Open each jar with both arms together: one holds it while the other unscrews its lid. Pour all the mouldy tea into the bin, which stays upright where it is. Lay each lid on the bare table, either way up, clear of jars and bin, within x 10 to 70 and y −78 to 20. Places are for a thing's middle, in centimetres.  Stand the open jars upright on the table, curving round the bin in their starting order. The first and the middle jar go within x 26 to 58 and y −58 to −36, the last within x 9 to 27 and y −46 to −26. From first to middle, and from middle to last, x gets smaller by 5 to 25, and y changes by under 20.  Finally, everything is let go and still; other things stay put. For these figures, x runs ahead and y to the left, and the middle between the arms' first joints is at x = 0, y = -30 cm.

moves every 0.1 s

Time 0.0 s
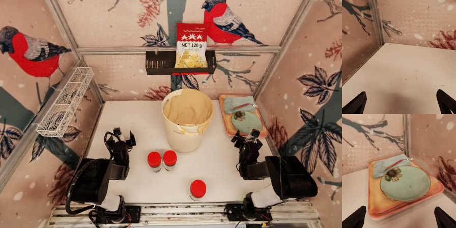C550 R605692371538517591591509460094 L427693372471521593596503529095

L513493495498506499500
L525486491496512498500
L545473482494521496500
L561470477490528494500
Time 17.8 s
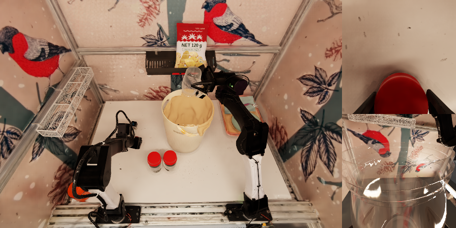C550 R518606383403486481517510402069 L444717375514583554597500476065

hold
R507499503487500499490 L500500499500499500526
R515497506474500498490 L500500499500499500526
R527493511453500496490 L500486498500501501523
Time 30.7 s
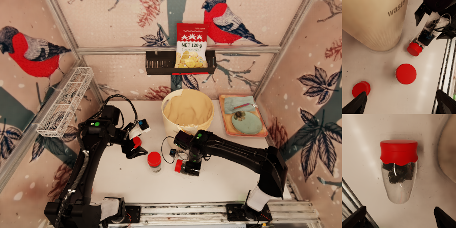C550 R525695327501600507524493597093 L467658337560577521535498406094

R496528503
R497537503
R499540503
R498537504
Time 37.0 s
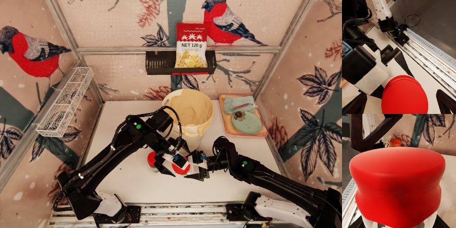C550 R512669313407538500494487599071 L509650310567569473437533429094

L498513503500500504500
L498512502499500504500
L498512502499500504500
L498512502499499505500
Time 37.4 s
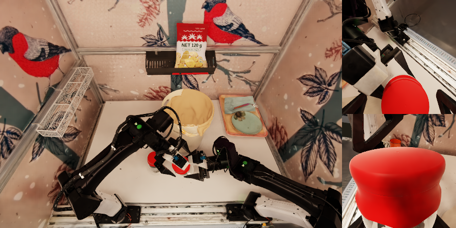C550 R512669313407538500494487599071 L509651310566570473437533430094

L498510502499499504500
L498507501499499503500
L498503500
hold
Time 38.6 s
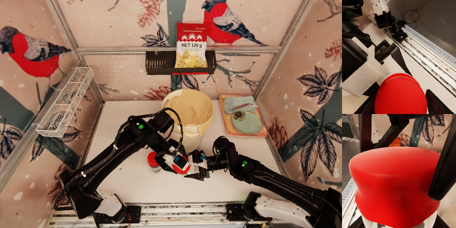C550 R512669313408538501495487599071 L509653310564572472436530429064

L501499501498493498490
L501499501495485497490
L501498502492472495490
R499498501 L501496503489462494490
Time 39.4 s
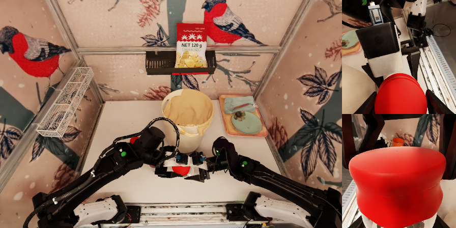C550 R512670311408539497491487599071 L509653309578562504490520403064

R500498505500503501490 L500497511480444491490
R500498506499504500490 L499497512481445491490
R500499506499504500490 L498497512482450491490
R500499506500504500490 L497498511484454490490
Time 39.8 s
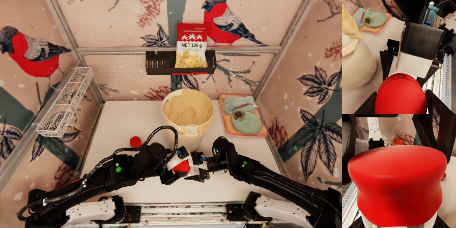C550 R511669311407538497491487599071 L509652310572560533538505408064

R501500505500503500490 L497496509487461491490
R501500504 L496495507489466492490
R501501503 L495491505491475494490
L494487502493481495490
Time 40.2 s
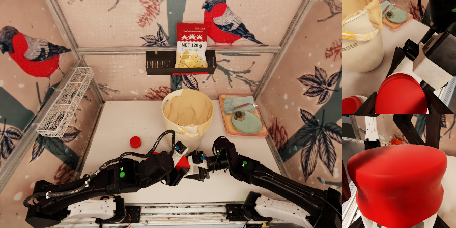C550 R511669313407537499494487599071 L509652312563560549565494424064

L490480499496489496490
R501503499 L488476496498494497490
R501503498 L485476495499497497490
R501503497 L482479494
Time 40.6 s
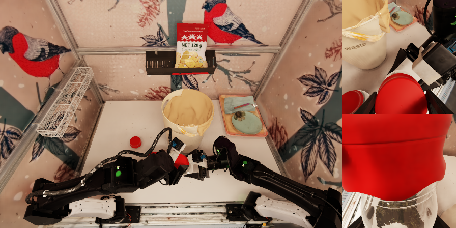C550 R511669314407537501496487599071 L507646312561561552569491429064

R501503495 L485485496
R500503495 L488488496
R500503494499497499490 L493490498
R500502493499497499490 L497488500501499496490
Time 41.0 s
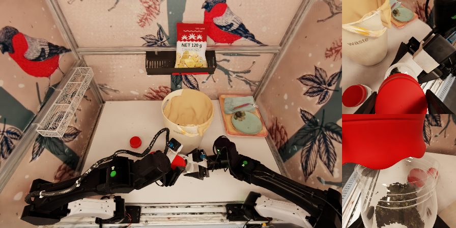C550 R512669315407538503497486599071 L504647310559563550569492428064

R500502493499497499490 L499486501501499495490
R499502494499497499490 L499485501501499495490
R500501495 L499486502502498495490
R500500496 L499490502501498496490
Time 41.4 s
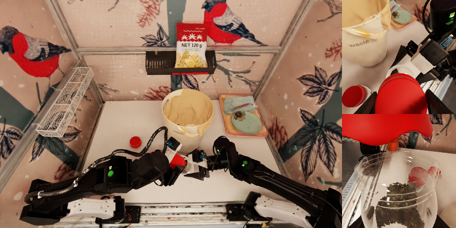C550 R512670314408539502497488599071 L503644310561561550569490428063

R499499497 L499495502
R499498498 L501497502
R499498498 L501498502
L501498502
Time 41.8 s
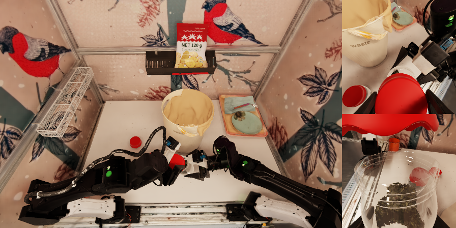C550 R512669314408538501496488599071 L503643310561561551570490429063

L501499501
L502499501
L502499501
hold
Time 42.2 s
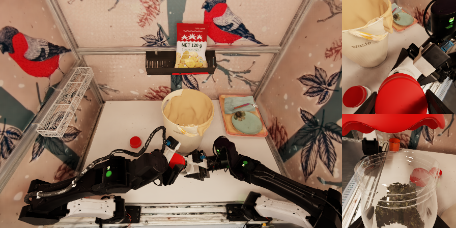C550 R512669313408538501495487599071 L503643310561560552570489430063

hold
hold
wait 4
L486498506501499501490
L473496513501496501490
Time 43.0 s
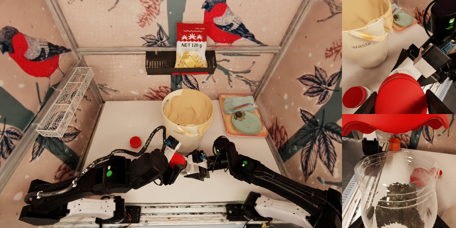C550 R512669313408538500495487599071 L503643311561560552570489430063

R501487506503500503490 L451498523501493502490
R502473512506500505490 L435503528500491504490
R504448522511500510490 L432524528497492507490
R505431529515500513490 L439548523493494511490
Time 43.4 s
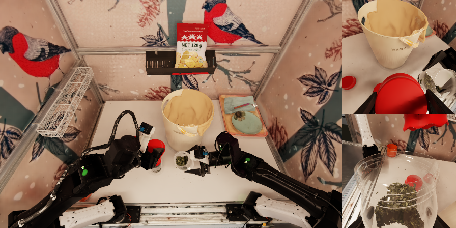C550 R512662316406534502496483598071 L484638323552555565582488444063

R506425533517499514490 L452569519489498513490
R505428532516498513490 L461574517487500511490
R504437538516497512490 L468573516488501508490
R504440542516497511490 L472567517491501506490
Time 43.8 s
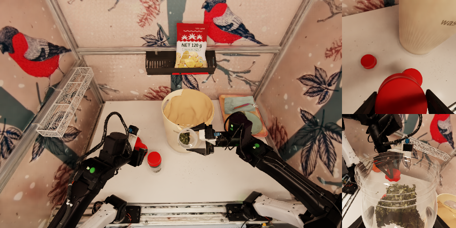C550 R513636328402517508501464593071 L463660332533570564591494460063

R503447554518497509490 L476562519493501504490
R502452561520497508490 L476561522494500504490
R502467569521497506490 L478558523495499504490
R502481574521496504490 L479556522496499504490
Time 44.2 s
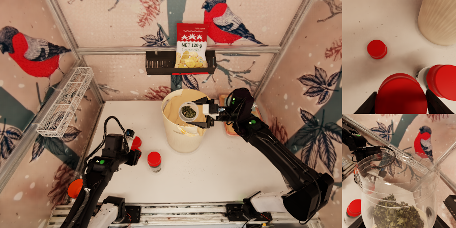C550 R514618351401505509505445584071 L451684340522579557595496469063

R502497578522496503490 L482550521498499503490
R503506579523496502490 L482548520499498503490
R504511579530497502490 L486542519500499502490
R504511579537497502490 L488541517500499502490
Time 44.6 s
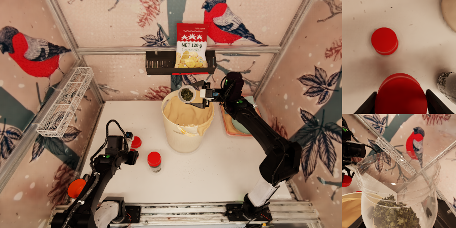C550 R514619377400501506503427569071 L445700345516584553596498474063

R504503568552498503490 L492536514
R504496556563498504490 L496534511502500501490
R504489537572499505490 L499531508
R504483525577500506490 L501530506
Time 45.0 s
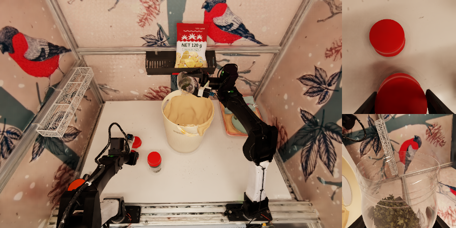C550 R514618394400494500506401515071 L443711349514584552597499475063

R505483513579501508490 L501525504
R506484506580503509490 L502521503
R508488496579504510490 L502513501
R509490489579505511490 L502508499
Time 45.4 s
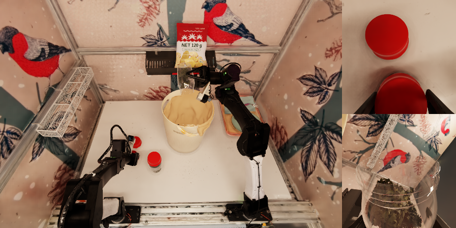C550 R514611393401488490515421440071 L443716351514583554597500475063

R511489480579506512490 L502506496
R511489475579506514490 L502507494
R510493478567505513490 L502508492497501499490
R509495481555504511490 L501509491497501499490
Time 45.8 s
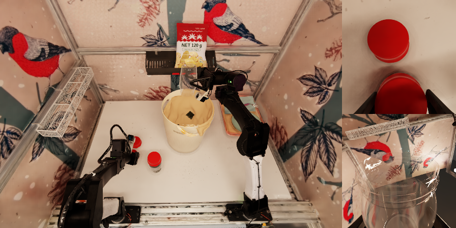C550 R516606384402487482520480404071 L443715352514582556597501475063

R507499492534504508490 L502508491497501499490
R504501501518503506490 L502506493
R503502507506503505490 L502504495
R503502510500503504490 L502504495
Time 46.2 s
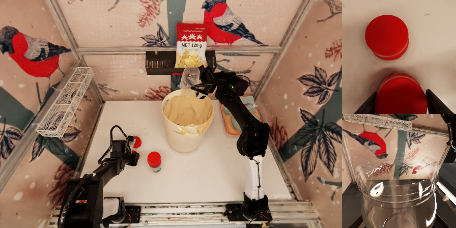C550 R517605379403489479520513403071 L443717351514582555597500475063

R502503512497503503490 L502504495
R502504513495502503490 L502504495
R502503513494502502490 L501504495
R502502511494502502490 L501504495
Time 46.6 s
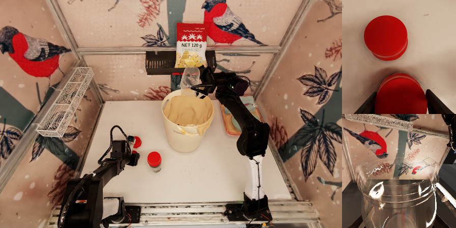C550 R517606380403488479519515403071 L443717351515582556597500474063

R501501510495502502490 L501504495
R500501507495501502490 L501504496
R499502505497500502490 L500504496
R499502503 L500504496
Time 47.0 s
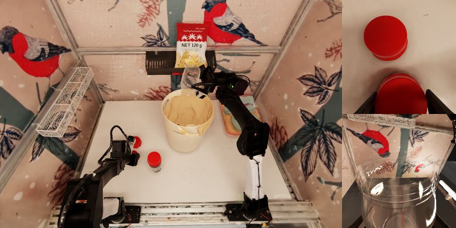C550 R518606382403486481517511402071 L443717351515582556597500474063

R499502501 L500503496
R500498497 L500503496
R501494494 L500503496
R501494494 L500503496
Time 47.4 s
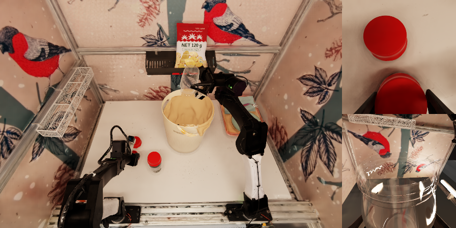C550 R517607383403485481517509402071 L443717351515582556597500474063

R501495495 L500503496
R500496497 L500503497
R500497498 L500502498
R500498499 L500502498
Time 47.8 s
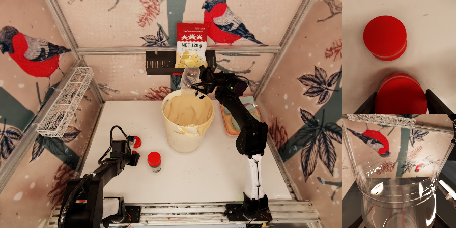C550 R518606382403485481517511402071 L443717351515582556597500474063

L500502498
L500502498
L500502498
L500502498
L500502498
L499502498
L499502498
L500502498
R508498501486501499490 L500502498499500500528
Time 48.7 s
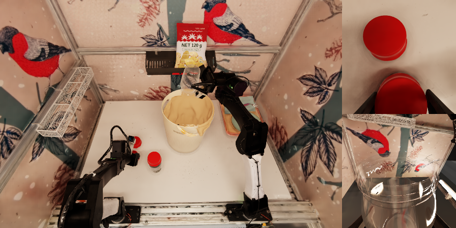C550 R518606382403485481518510402071 L444717351515582555597500474065

R517496502473501499490 L500502498499500500528
R531490502452502499490 L499488495496505504524
R500500500500500500490 L500500500500500500500
R500500500500500500490 L500500500500500500500
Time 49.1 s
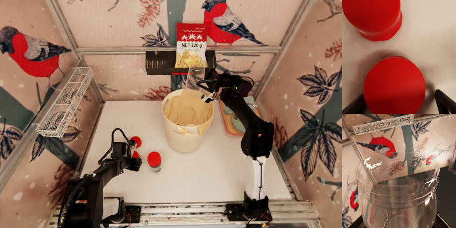C550 R523607385402483488515486402071 L444721344515588546596498472090

R493501499506499500490 L500500505503499499500
R495511503497499499490 L501503506
R498511504497500499490 L501503506
R498510504 L501503506
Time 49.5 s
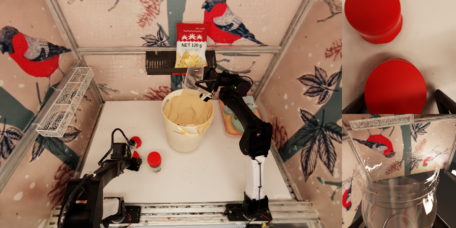C550 R522606384402483486516489402071 L444721345515587548596499471090

R498509503 L501500506
R499505502 L501500505
R500503500 L501500504
L500501504
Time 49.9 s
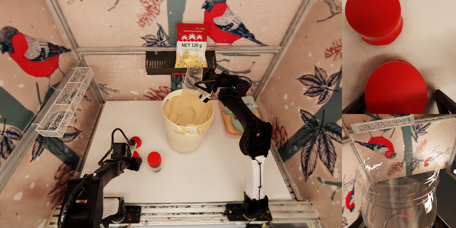C550 R521609386402483487515486402071 L444721345515586548596499471090

L500501503
R500498498 L501500503
R500497497 L501500503
R500497497 L501501503
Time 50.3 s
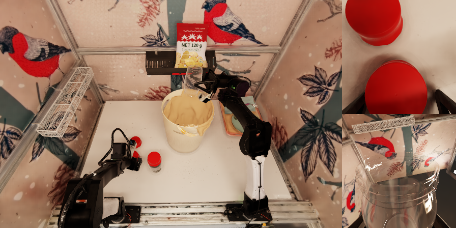C550 R521609386402484487515487402071 L444721346515586548596499471090

R502493497488499502490 L502494506503498498500
R504489497475499504490 L503487509506498497500
R508482498454499508490 L503475510507498497500
R511475498439500511490 L503463511509498497500
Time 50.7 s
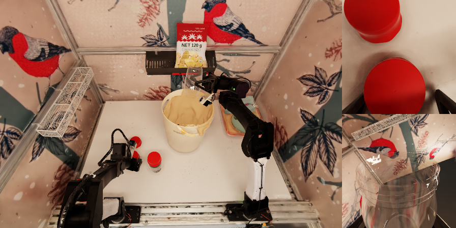C550 R522609385403478492516461410071 L444721343516587547596498471090

R521476498429501514490 L503445512509504497500
R530481501425503516490 L503429518511510497500
R547500504425505517490 L508411520513521497500
R563518510427507517490 L511404514513529498500
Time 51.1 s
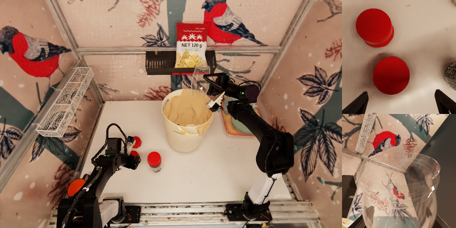C550 R532606382406469516521413455071 L445705343523587544592495462090

R572534512435508516490 L523411501510540499500
R572541511444508515490 L532420492509547499500
R566547505451506513490 L540435486508551498500
R561550500455505513490 L544446483507552498500
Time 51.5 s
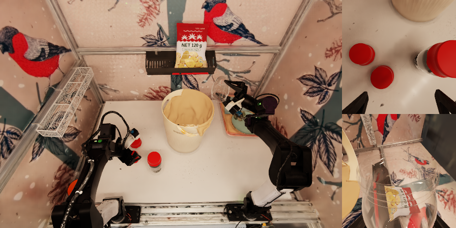C550 R556621385415475545531405505071 L453685339542586530568492427090

R551557494456502512490 L549459485508552497500
R542564488456499512490 L552466488510551497500
R527571483455495513490 L544475494511542496500
R516577480454492513490 L536478501512533496500
